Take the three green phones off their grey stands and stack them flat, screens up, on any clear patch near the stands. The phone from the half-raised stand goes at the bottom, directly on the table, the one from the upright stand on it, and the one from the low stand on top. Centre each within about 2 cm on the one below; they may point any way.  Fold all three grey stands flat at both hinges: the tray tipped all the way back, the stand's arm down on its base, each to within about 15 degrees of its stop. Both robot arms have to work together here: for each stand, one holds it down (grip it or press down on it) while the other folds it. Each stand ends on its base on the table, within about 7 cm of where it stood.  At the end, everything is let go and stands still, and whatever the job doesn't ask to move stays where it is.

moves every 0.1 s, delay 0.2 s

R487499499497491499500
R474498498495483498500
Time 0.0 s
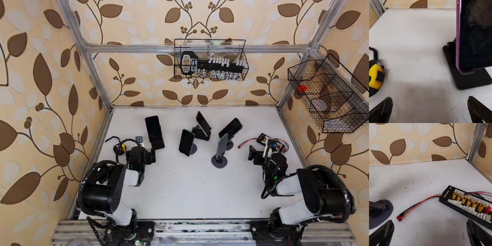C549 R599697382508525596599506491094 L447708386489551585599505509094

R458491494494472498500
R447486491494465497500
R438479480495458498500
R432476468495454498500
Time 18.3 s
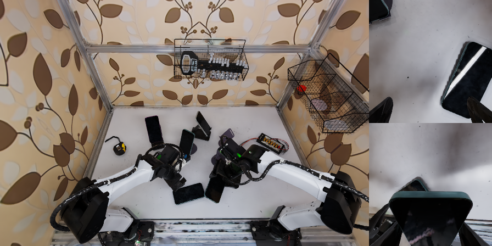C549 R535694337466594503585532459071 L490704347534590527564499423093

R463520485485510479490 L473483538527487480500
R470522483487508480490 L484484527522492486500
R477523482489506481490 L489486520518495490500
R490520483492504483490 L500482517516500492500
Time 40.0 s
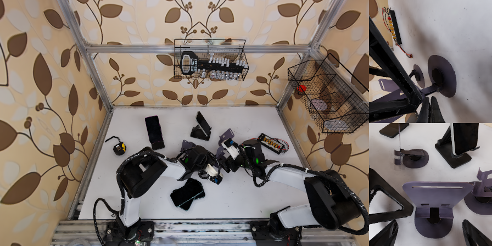C549 R549703372445561556572502569083 L541708369570556544453583471000

R489490520506501502500 L507520505
R492486517506501503500 L508517506500500501500
R495485512505501503500 L506513505
R496486511504501503500 L504511503
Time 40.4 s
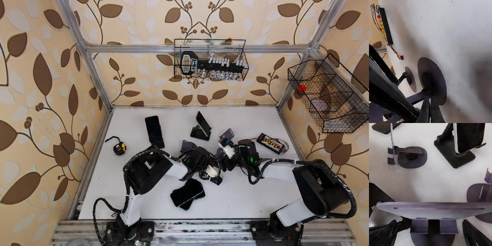C549 R547707375446562556573502568083 L542714370569559543450581469000

R496487510504501502500 L503509501
R496487510504501502500 L502509501
R496489509504501502500 L502510501
R498493506503501502500 L500511499
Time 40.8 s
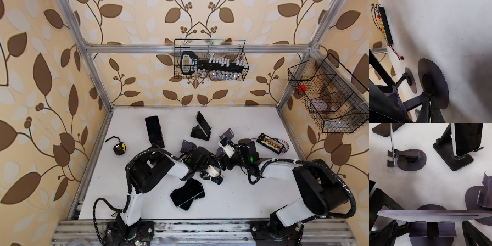C549 R546705376445560558573501568083 L543714371569557544451582469000

R500496504 L499510498
R500498502 L499505499
R501500501 L499503500
L498502500
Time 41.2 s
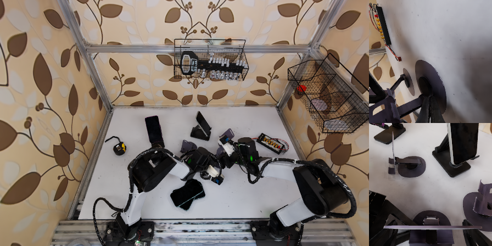C549 R545703378444558559573501568083 L543716371569558543451581469000

L498502500
L499502500
hold
hold
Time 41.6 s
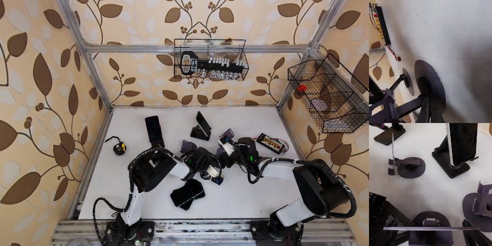C549 R545703378444558560573500568083 L543717371568559543451581469000

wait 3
R500500500499500499460 L493516493496500505500
R500500500499500499460 L486532486492500509500
R500501500499500499460 L480540482490500512500
R500501500499500499460 L476545479488499514500
R501515487496493500460 L472550476487499516500
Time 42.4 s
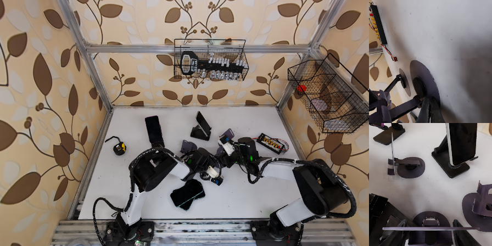C549 R545703378445558560574500568057 L542718371568560543450580468000

R502529474492487501460 L469554474485499518500
R501532466493479506490 L470554473485500518500
R502535461494475510490 L470554473485500518500
R503531462497472515490 L470554473485500517500
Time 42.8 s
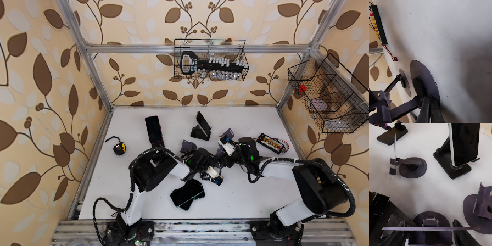C549 R545703378441556558570500571057 L542718371568560543450580468000

R504526464498471518490 L470554473485500517500
R506523468497472520490 L470554473485500518500
R507521471496473521490 L470554474485500518500
R508521477495477519490 L471552474485500517500
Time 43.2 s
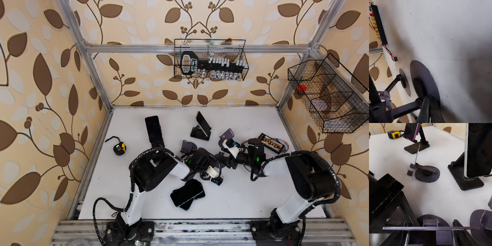C549 R546703376419538545549501587058 L542718371568559543450580468000

R509520483493480518490 L471552474485500517500
R508522488490486513490 L471552475485500517500
R508523493488492509490 L470552475485499518500
R507525495486499503490 L470552474485499518500
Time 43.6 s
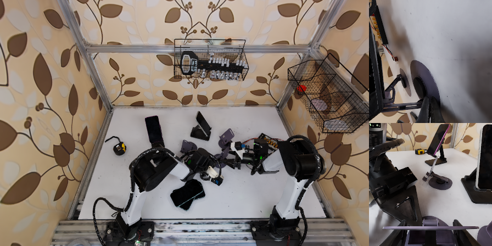C549 R549704375405517525526500597058 L542718371568559544450581468000

R506527497484505499490 L470552474485500518500
R505527497483507496490 L470552474485500518500
R505526497483507496490 L471552474485500518500
R504518497487505497490 L476543478487500515500
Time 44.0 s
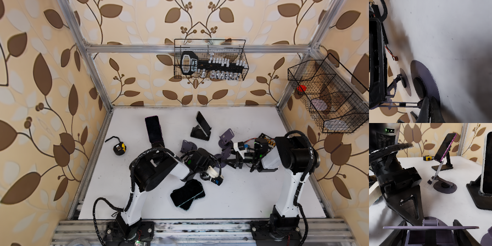C549 R550705375402510518518500598058 L542718372568559544450581469000

R502511497492502499490 L481535482490500512500
R501505497495501499490 L489520488494500507500
R500500497497499500490 L497506494497500502500
L496507494497500503500
R500501498 L496508493497501503500
R500501496 L496508493497501503500
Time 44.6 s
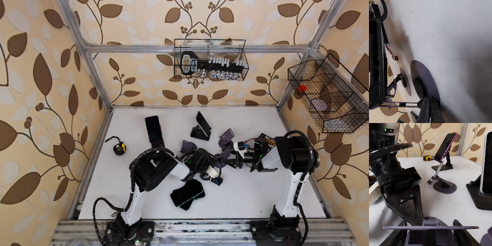C549 R550705375402510518518500598058 L542718372568559544450581469000

R500501496 L496508493497501503500
R501501496 L496508493497501503500
R501501496 L496508493497501503500
R500501496 L496508493497501503500
R500501496 L496508493497501503500
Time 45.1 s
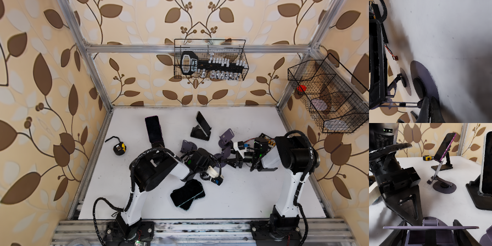C549 R550705375402510518518500598058 L542718372568559544450581469000

R500501496 L496508494497501503500
R500501496 L496508494497500503500
R500501496 L496508494497500503500
R500501496 L495508495497500503500
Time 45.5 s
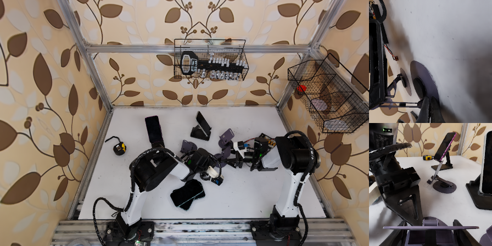C549 R550705375402510518518501598058 L543718372568559544450581469000

R500501497 L496508495497500503500
R500501497 L496507496497500502500
R500501498 L496506497497500502500
R500501498 L496506497498500502500
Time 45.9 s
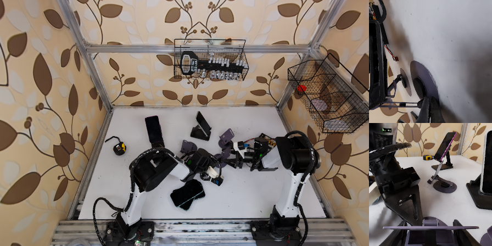C549 R550705375402511518518501598058 L543718371568559544450581469000

R500501498 L497506497
R500501498 L497506498
R500501498 L497506498
L497505498
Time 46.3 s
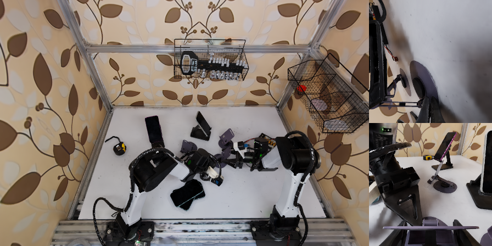C549 R550705375402511518518501598058 L542718371568559543450581468000

L497505498
L498505499
L498505499
L498505499
L498505499
L498505499
L498505499
R503517496491503495490 L493514496496500504500
R505534492483507490490 L489522492494500507500
R509544487479508481490 L484531488492500510500
R512554483474510474490 L478541485489499514500
R517558477470509464490 L474546483488499516500
R522562471468509455490 L471551481487499517500
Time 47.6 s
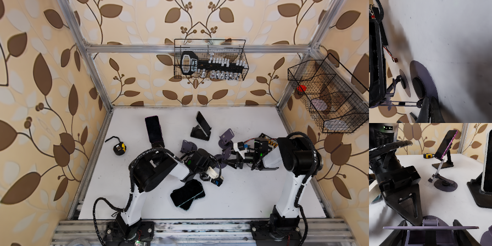C549 R550705374403514518518500598058 L542718370568559543450581468000

R529565465465510446490 L471550481487499517500
R537567460462510439490 L471550481487499517500
R544567454460510435490 L472549482487499517500
R552567447459511432490 L472549482487499517500
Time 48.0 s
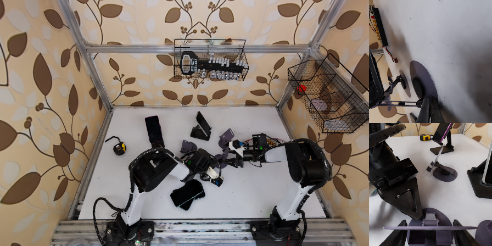C549 R550705374410538520522500598058 L543718370568559542450580468000

R559565440457510429490 L472549482487499517500
R566563434456510427490 L471550481487499517500
R570559432456509427490 L471550481487499517500
R574555431457509428490 L471550481487498517500
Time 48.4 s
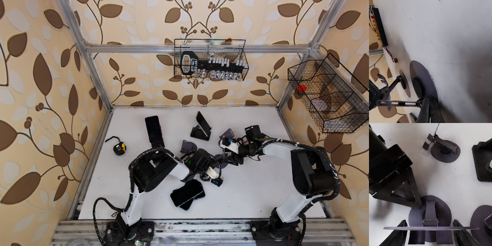C549 R550705374432571518526500597058 L543718370568559542450580468000

R575550434460508431490 L472549482487498517500
R575545437462507433490 L472549482487499517500
R572543442463506435490 L472549482487499517500
R569541447465506437490 L471550481487498517500
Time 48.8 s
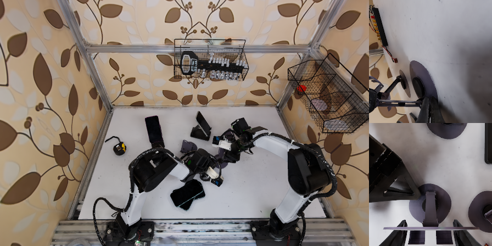C549 R551705374462592513532500595058 L543718370568559542450580468000

R561542453466505440490 L471550481487498517500
R550539460469504446490 L471550482487499517500
R535533470472502455490 L472550482487499517500
R522524479477500464490 L472550482487499517500
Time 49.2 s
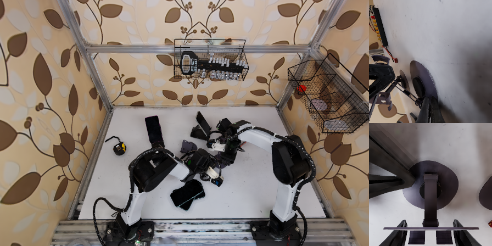C549 R556712371504600498541500591058 L543718370568559542450581468000

R515521485481498473490 L471551482488498517500
R510526490484497480490 L471550482488498517500
R508528492488495488490 L472550483488498517500
R506529494490493493490 L473548484488498517500
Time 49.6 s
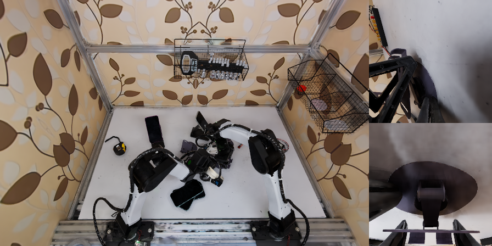C549 R557717370532593484547499588058 L542718370568560542450580468000

R504521498494492496490 L478540487490499514500
R502512501496491497490 L482533490492499511500
R500506504498490498490 L490509497498499504500
R499500506500490499490 L499484504503499498500
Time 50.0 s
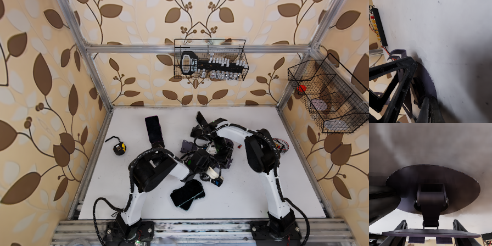C549 R557717369535592481549499587058 L542718370568560542450580468000

R501500502500490499490 L492479497503499498500
R504499498500491499490 L487475493503499498500
R508499491500491499490 L485467484504499496500
R510499485500491499490 L489457481506499494500
R509499486500490499490 L495449484508499492500
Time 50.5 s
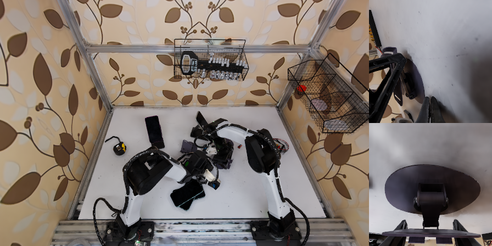C549 R558716368535592481549499587058 L536719364565565539446576464000

R506498489501490500490 L501441491510498490500
R501498497501490501490 L510441507512497487500
R499498502501491501490 L517445518513496485500
R496497506502491501526 L520452523513496484500
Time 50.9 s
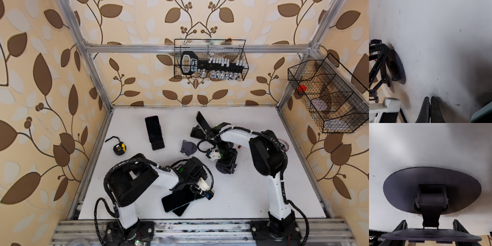C549 R562716362537591480549500587058 L528717352561572534439570462000

R496495506502491501526 L522454524513497484500
R495484507502491501523 L523452524514498484500
R493473508502490501500 L524451525514498483500
R492462510502490501500 L524451524514498483500
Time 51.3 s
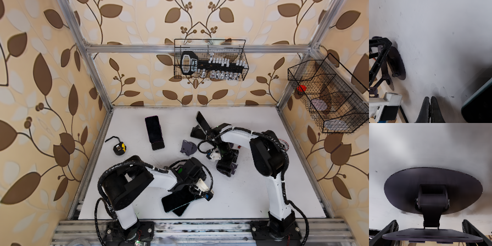C549 R562716361536591479549500587082 L527716351559573534439568460000

R491455511503491501500 L525453522513499483500
R494464508502491501500 L523459519511499485500
R498475504501491500500 L518469514509500488500
R500485502500491499500 L512479509506500491500
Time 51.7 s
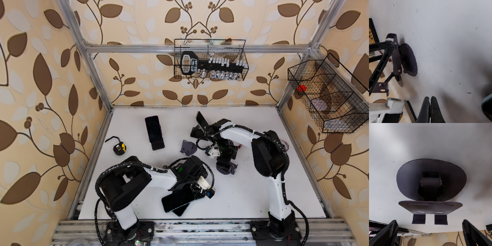C549 R560709363536591480549500587082 L529711354563568539443574464000

R499489504501491500500 L508486506505500494500
R497490506502491500500 L506489505504500495500
R497490507503491501500 L504493503502500497500
R497491507503492501500 L502496502
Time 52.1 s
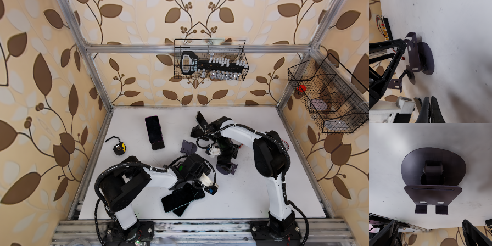C549 R560707362537591479549501587082 L533706356567561542448579467000

R499493506502493501500
R501495505502495500500
R502498503501497499500
R502500502
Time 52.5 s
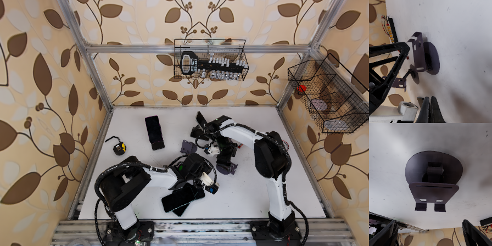C549 R559705363536592482544500590082 L533704357568559543450581469000

hold
hold
hold
hold
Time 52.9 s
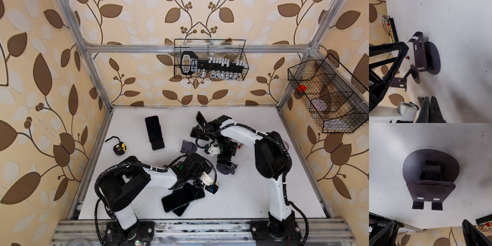C549 R559704364537591484542499591082 L533704357568559543450581469000

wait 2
R497491501502505503511 L497492499495495500500
R495480503504509505511 L494483499491490500500
R497482500504517507506 L487483496481481500500
R501487496503524509500 L481492491473475502500
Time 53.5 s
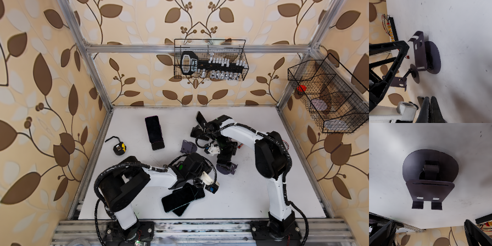C549 R559703365536592485543498590093 L533701357568559543452581465000

R506496492501527509500 L472506484465469505500
R509503492499528508500 L467514478460465508500
R507507492498522506500 L461513473460462510500
R504508495499516505500 L456509469461460511500
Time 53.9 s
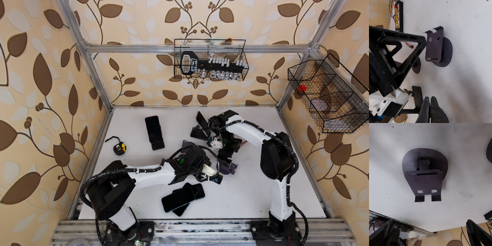C549 R560698365528595483558497581093 L531694357561566545465573441000

R500507497499510504500 L450507463462460514540
R499505498500506503500 L444507458463460517540
R497504499500505503500 L441506452464461521540
R498504499500504503500 L438505448465462523540
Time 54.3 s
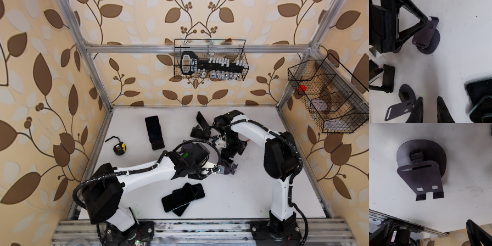C549 R562699363523595478569500573093 L523690350543582537490545411027

R498504499500504503500 L440505447467465523540
R498504499500504503500 L442506448468467523528
R499503500500503502500 L452510455473473520512
R499502500 L463513463477479517500
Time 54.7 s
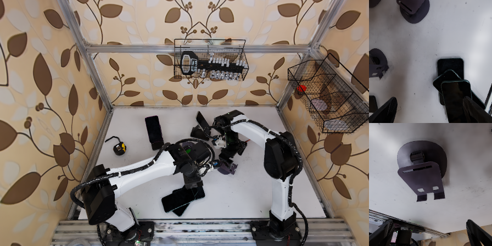C549 R562700363522595478570500572093 L511686339522595522520518404086

L471527472482486515500
L476539478486491513500
L478544482489496513500
L478545484490499514500
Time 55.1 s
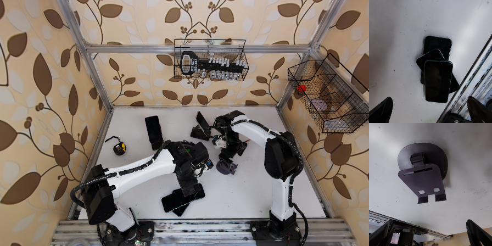C549 R562700363520595478571501570093 L504687331511599508538504408093

L484532489493500511500
L487522491495500509500
L487516491495500508500
L486515491495500508500
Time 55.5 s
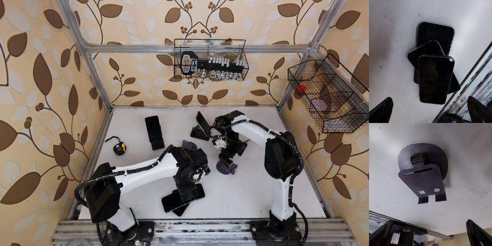C549 R562700363520595478572501570093 L501695328505600503540501408093

L486515490495500508500
L485515490495500509500
L487513491495500508500
L490508493496501506500
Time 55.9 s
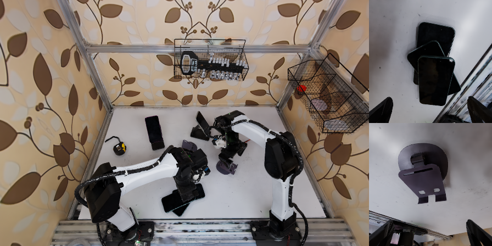C549 R562700363520595478572501570093 L501697328504600503540501408093

L493504495498501504500
L495501497
L497501498
hold
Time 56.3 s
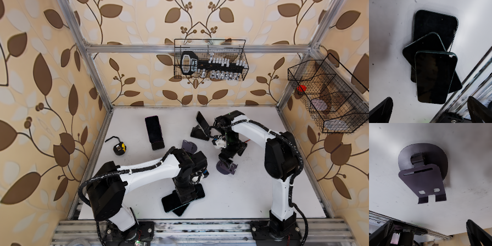C549 R562700363520595478572501570093 L498699327500600500540500409093

hold
hold
hold
hold
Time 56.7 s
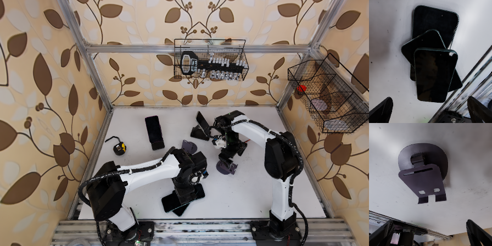C549 R562700363520595478572501570093 L498699326499600499540500409093

L505504501501502494500
L510508501502504488500
L508512499502506485500
L510509501504506482500
L510509504504504485500
L511511506504502488500
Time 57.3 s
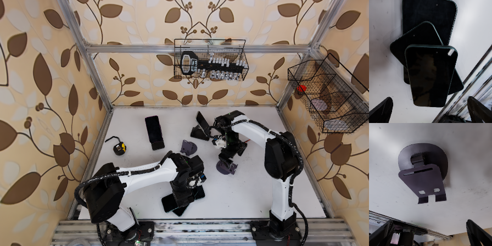C549 R562700363520595478572501570093 L496704324502600497537497407093

L513512507504501491500
L513514507504501493500
L511513506503501495500
L508515504501501497500
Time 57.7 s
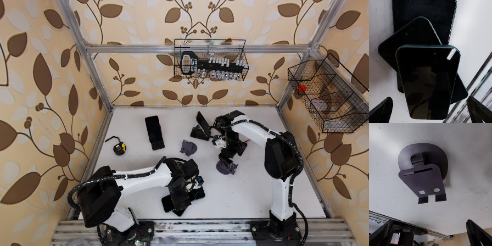C549 R562700363520595478572501570093 L495710323509600498536495407093

L507510503
L507504504501500497500
L509499505502500496500
L508499505502500496500
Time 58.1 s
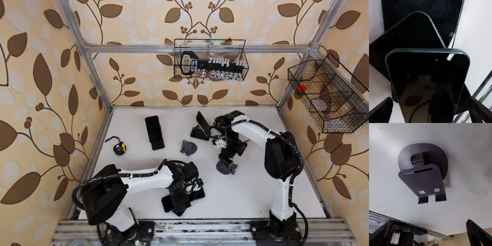C549 R562700363520595478572501570093 L495714323508600498536495407093

L507499504502501496500
L507499504502500497500
L506499503
L504498502
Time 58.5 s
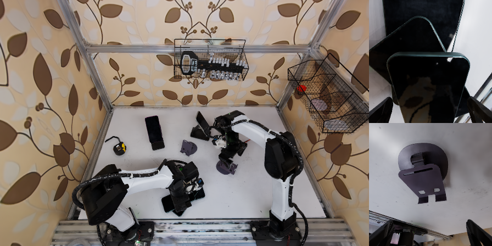C549 R562700363520595478572501570093 L496714323509600499536495407093

L503499502
L502499501
hold
hold
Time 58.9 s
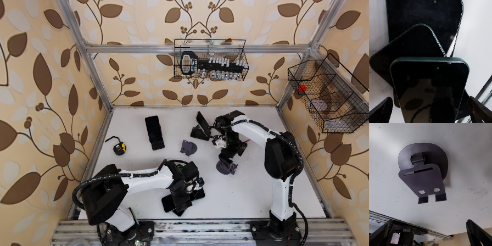C549 R562700363520595478572501570093 L497714324511599500535496407093

hold
L500499501500500500460
L500499501500500500460
R488496501503510501500 L500499500500500500460
